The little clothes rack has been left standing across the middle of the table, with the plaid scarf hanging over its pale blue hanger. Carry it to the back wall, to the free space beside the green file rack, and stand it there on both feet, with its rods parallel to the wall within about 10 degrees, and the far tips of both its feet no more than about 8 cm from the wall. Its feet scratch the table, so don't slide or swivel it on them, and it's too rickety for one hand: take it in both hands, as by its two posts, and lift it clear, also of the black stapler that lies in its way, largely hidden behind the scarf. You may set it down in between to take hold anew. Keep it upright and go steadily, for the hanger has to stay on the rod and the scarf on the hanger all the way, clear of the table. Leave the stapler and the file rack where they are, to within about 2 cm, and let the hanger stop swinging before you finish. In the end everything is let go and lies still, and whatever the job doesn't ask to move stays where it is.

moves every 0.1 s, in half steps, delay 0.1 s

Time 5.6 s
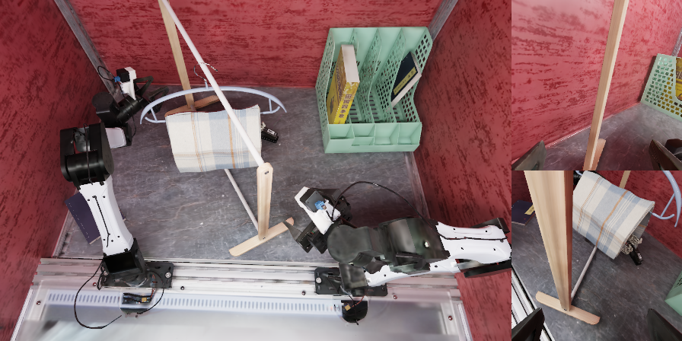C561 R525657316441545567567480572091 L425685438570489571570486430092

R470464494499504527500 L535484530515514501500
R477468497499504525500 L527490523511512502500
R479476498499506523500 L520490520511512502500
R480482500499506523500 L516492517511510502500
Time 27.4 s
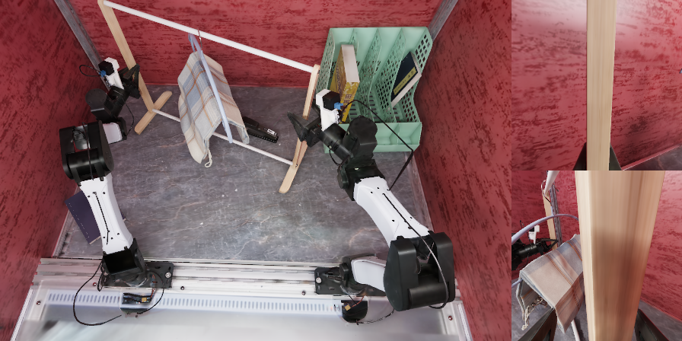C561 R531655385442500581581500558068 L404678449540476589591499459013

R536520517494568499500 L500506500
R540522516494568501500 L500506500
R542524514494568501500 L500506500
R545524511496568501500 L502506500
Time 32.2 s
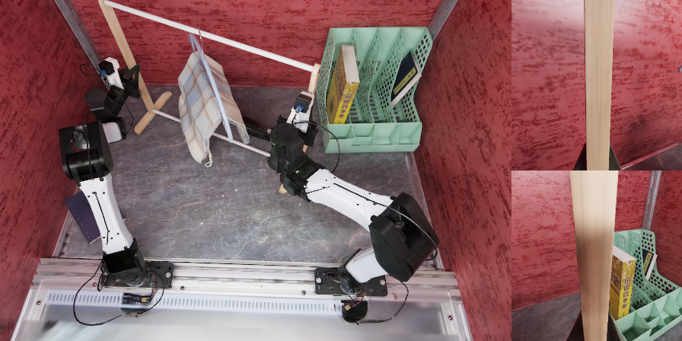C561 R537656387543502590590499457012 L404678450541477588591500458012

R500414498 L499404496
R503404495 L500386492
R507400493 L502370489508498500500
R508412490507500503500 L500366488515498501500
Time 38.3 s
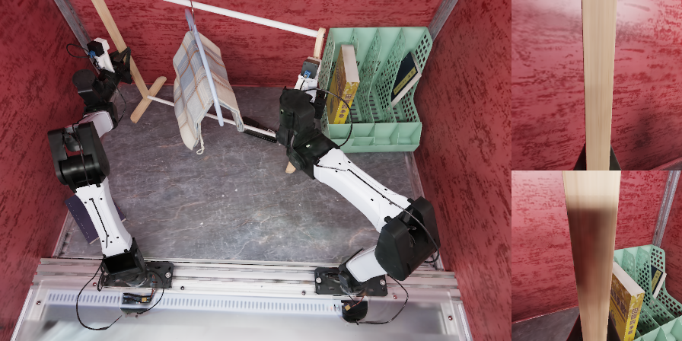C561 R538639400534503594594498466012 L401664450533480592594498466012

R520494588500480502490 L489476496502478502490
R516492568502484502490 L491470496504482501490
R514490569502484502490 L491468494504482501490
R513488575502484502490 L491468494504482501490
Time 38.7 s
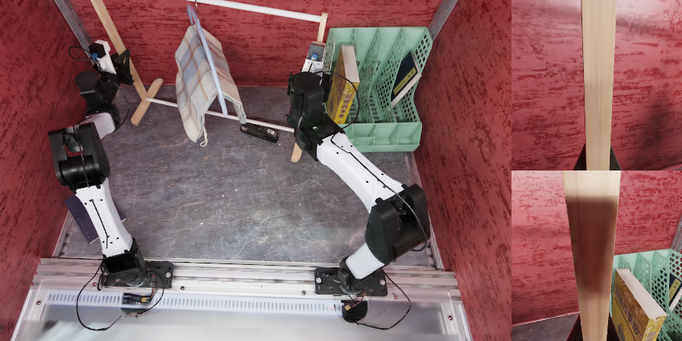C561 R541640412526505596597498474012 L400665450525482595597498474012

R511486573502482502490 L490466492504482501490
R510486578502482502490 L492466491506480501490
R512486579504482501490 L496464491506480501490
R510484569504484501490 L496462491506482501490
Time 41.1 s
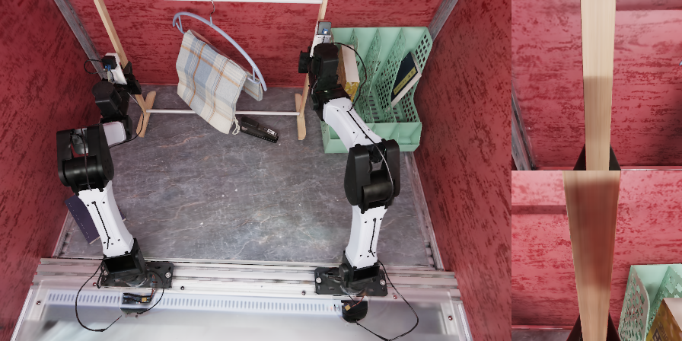C561 R545655445502512599600500498012 L398676448502489599600501498012

R500490500512500498490 L498494500516498497490
R498490500512500498490 L498492502516498497490
R500490500512500498490 L498492502516498497490
R500488500512500498490 L500492502516498497490
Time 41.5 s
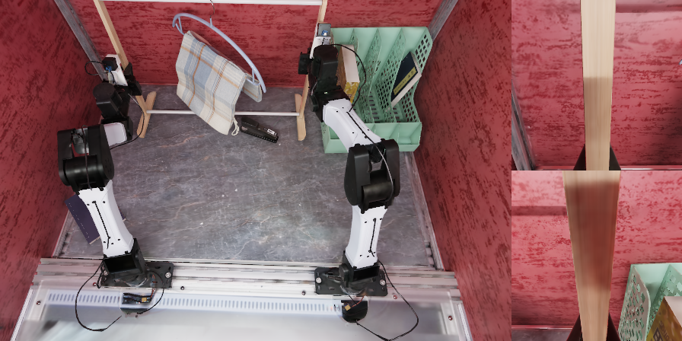C561 R545656445502511599600500498012 L398676448502488599600501498012

R500488500512500498490 L498490500516498497490
R500488500510500498490 L498490500514498497490
R500488500510500498490 L498490500514498497490
R500488500510500498490 L500488500514498497490
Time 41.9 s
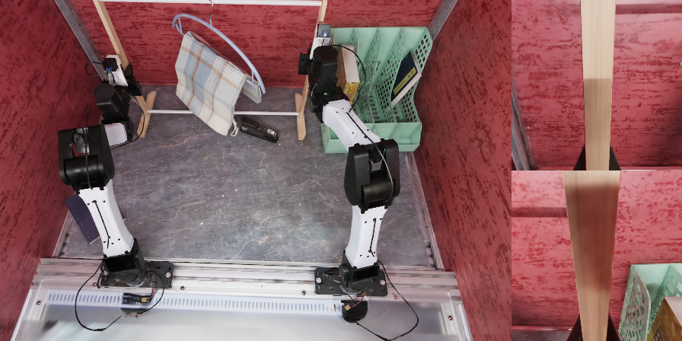C561 R545656445502510600600500498012 L398678448502486599600501498012

R500488500508500498490 L498484500512498498490
R500486500506500501490 L498480498510498500490
R500488500 L498478498508498500490
R500494500 L498482498506498501490
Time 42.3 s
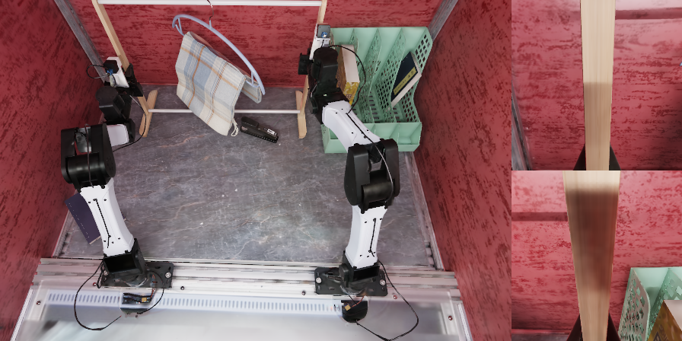C561 R545655445502507600600499498012 L398677448501483599600500499012

L498486498
L500490500
L500492500
L500492500
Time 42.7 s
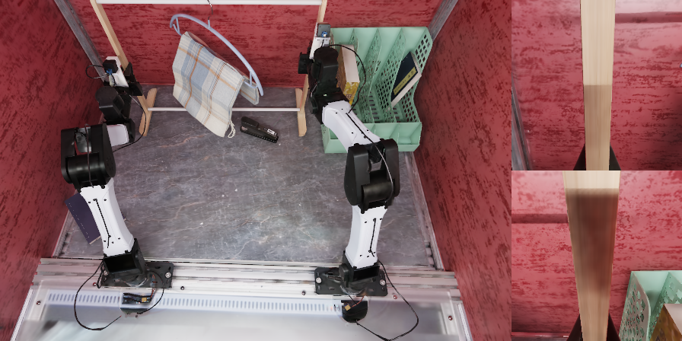C561 R545654445502506600600499498012 L398676448501482598600500499012

L500492500
L500494500
L500494500
L500494500
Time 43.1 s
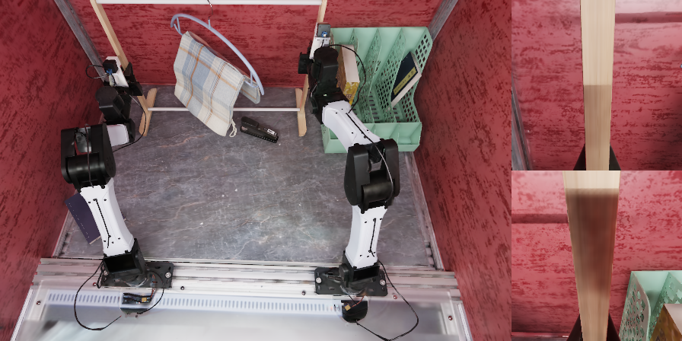C561 R545654445502506600600499498012 L398676448501482598600500499012

L500494500
L500494500
L500494500
L500494500
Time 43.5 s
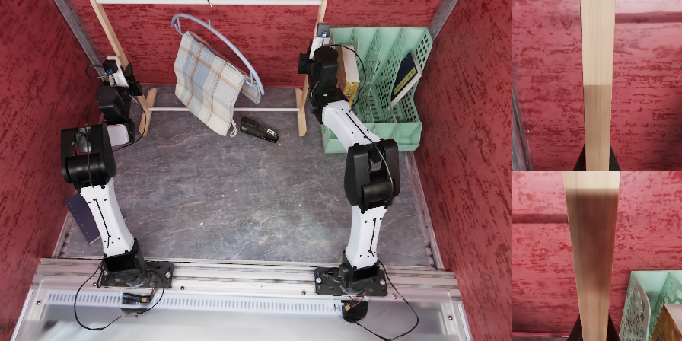C561 R545654445502506600600499498012 L398676448501482598600500499012

L500494500
L500494500
L500494500
L500494500
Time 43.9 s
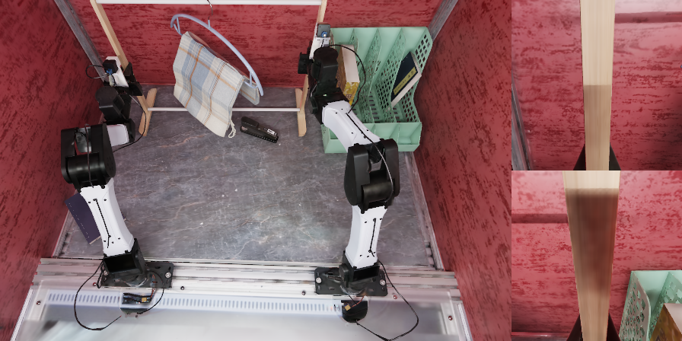C561 R545654445502506600600499498012 L398676448501482598600500499012

L500494500
L500494500
L500496500
L500494500
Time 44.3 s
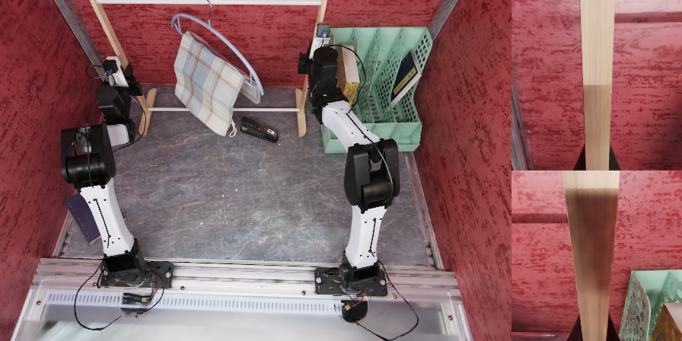C561 R545654445502506600600499498012 L398676448501483598600500499012

L500494500
L500494500
L500494500
L500494500
L500494500
R500504500500500500506 L500500500502500500506
R500508500 L500506500
R500514500 L500512500
R498518500 L500518498
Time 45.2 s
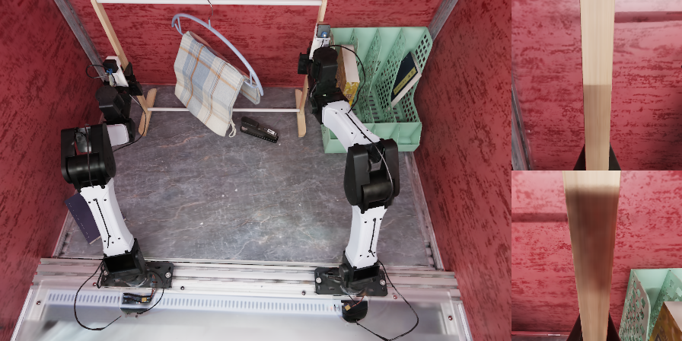C561 R545654445502507600600500498012 L398676448500483598600501500012

R498522500 L500524500
R498524500 L502526500
R498522500 L502530500
R496520501 L502530500
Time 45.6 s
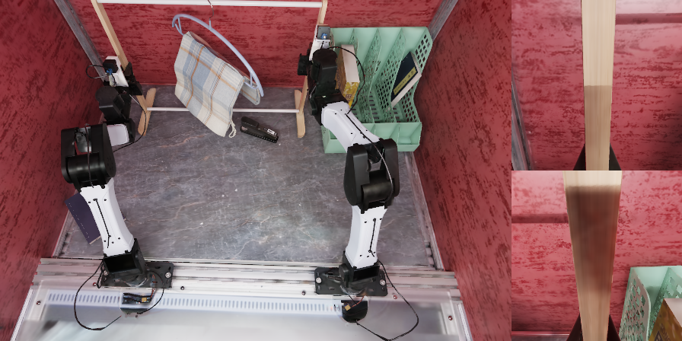C561 R545656445503507600600501497012 L398676448500482598600501500012

R494516501 L500528500
R494514501 L500528498
R496514503 L500528498
R495514503 L500526498
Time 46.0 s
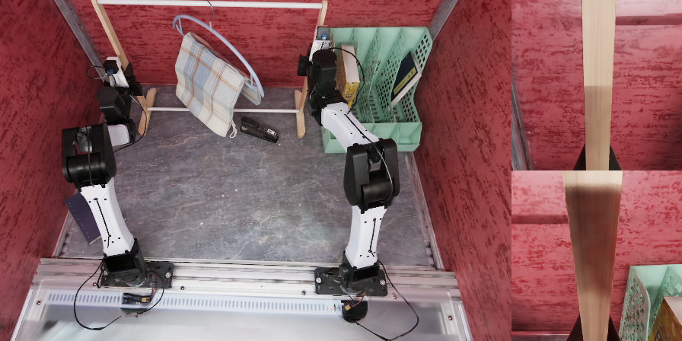C561 R545656445503506600600500497012 L398677448500481598600501500012

R496516503 L502522498
R496516503 L502520498
R496516503 L502518498
R496516503 L502518500
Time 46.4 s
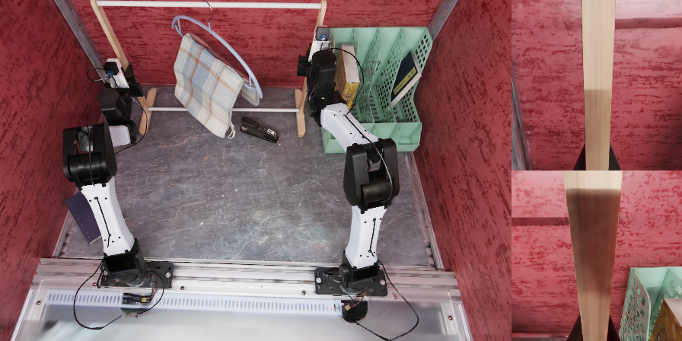C561 R545656445503504600600500497012 L398678448500479598600500500012

R496516503 L502518500
R498516502 L502516502
R498516502 L502514502
R498514502 L502514502
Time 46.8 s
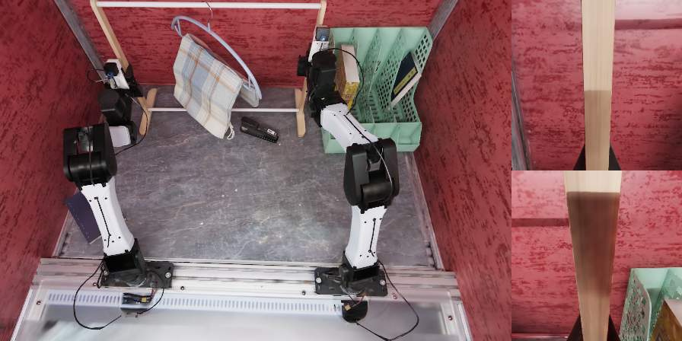C561 R545656445503504600600500497012 L398678448500479598600500500012

R498514502 L502514502
R498514502 L500514502
R498514500 L500514502
R498514500 L502514502
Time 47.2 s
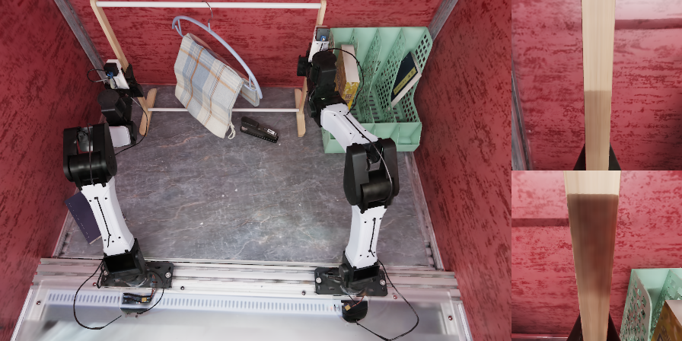C561 R545656445502504600600500498012 L397678448500479598600500500012

R498514500 L502512502
R498514500 L502512502
R498512500 L502512502
R498512500 L500512502
R498512500 L500512502
R500512500 L502512502
R500512500 L502512502
R500512500 L500512502
R500512500496500499540 L502510502496502501540
R500512500496500499540 L502510502496502501540
R500494500502500502540 L498516502494500501540
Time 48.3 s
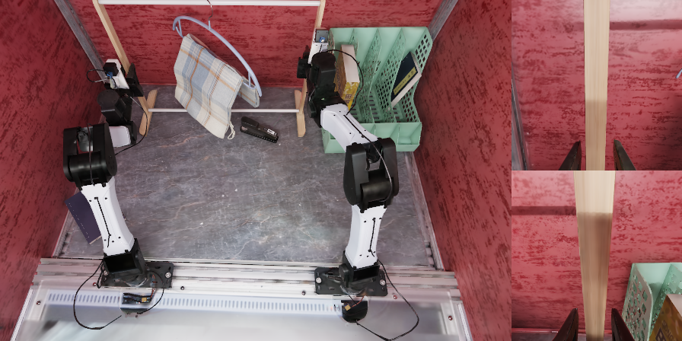C561 R545665446503514599600497498050 L398676447501476597600499498051

R499442496517500505540 L495524505490498502540
R499410496526500507531 L493526506490496502531
R497408496528498507512 L495526505490496502512
R497412496526498505500 L495524505490496502500
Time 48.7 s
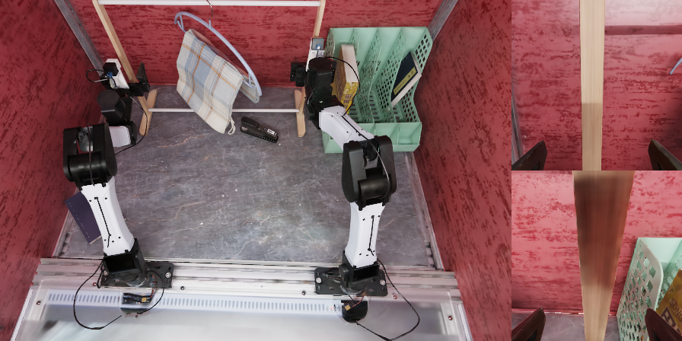C561 R545668446503516599600497498089 L399676448502477597600499498091

R499420494522500506500 L495520503492496502500
R501432494517500505500 L496514503494498501500
R500444480513500503500 L495508487
R498466468506500501500 L496502470
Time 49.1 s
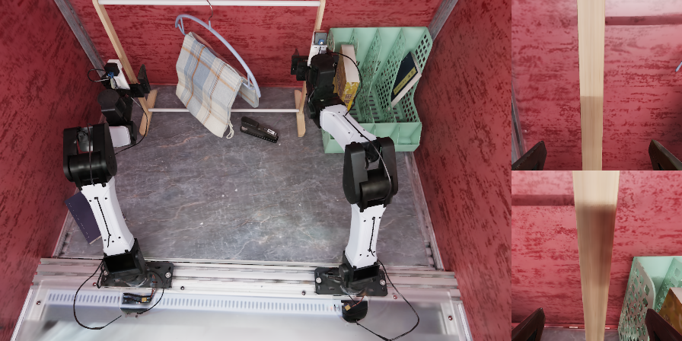C561 R545658445502506600600499498089 L398679448502481598600500498091

R498488451 L498494449
R497512444494500499500 L500464441508500500500
R496530448489500498500 L498430441517500503500
R492536459487500498500 L496410448523500503500
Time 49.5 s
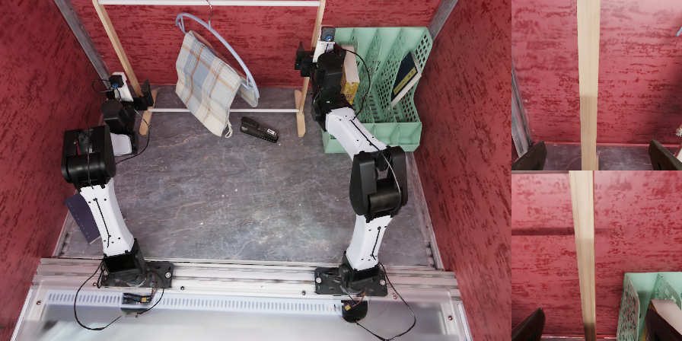C561 R546649437502501600600500498089 L399689441501491600600498499091

R491540467487500497500 L497416456523500503500
R493544477487502497500 L499430465519500504500
R496546480487502497500 L500440471517502503500
R494548483487502497500 L501444473517502503500
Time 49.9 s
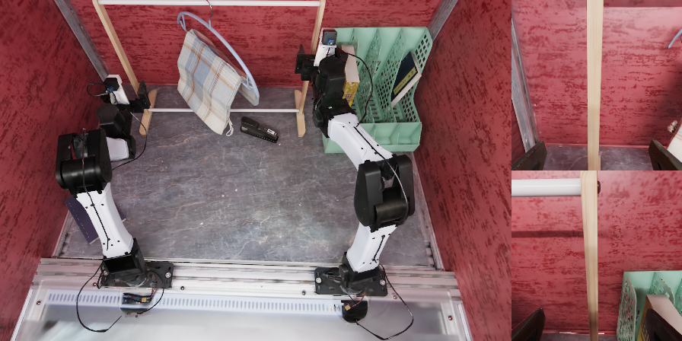C561 R546647432501500600600500499089 L398685436500488599600499500091

R496548482485502497500 L500442471517502503500
R494544481487502497500 L500440471517502503500
R494542481487502497500 L500436471517502503500
R495548485485502497500 L501436475517502503500
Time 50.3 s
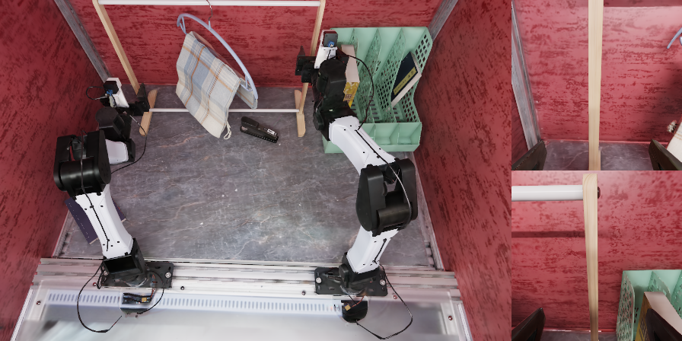C561 R546646429501500600600500499089 L398685433500488599600498500091

R496552493485502497500 L500438482517502503500
R497556496485502497500 L502444487517502503500
R496560499483502497500 L502446487517502503500
R496558499485502497500 L502448489517502503500
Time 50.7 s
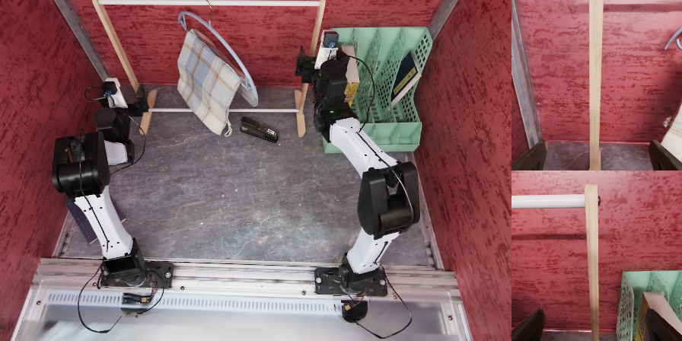C561 R546645428501500600600501499089 L398684432500487599600499500091

R496556501485502497500 L502450489515502503500
R496550501487502497500 L502454489513502502500
R498534500489502498500 L500466492511502502500
R498524502494502499500 L501482496
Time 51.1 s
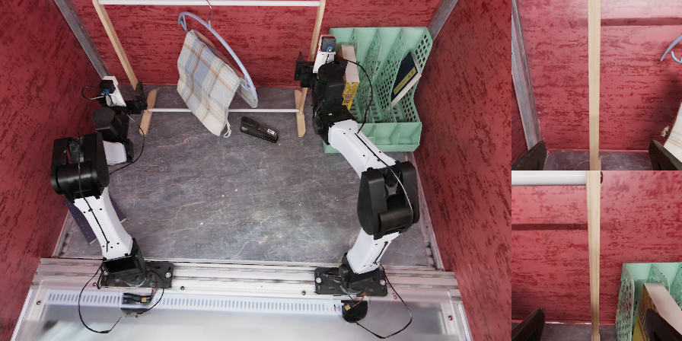C561 R545650428502504600600499498089 L398677431501481598600500499091

R501516504
R499512504 L500510502
R499510504 L500510502
R499510504 L498510502
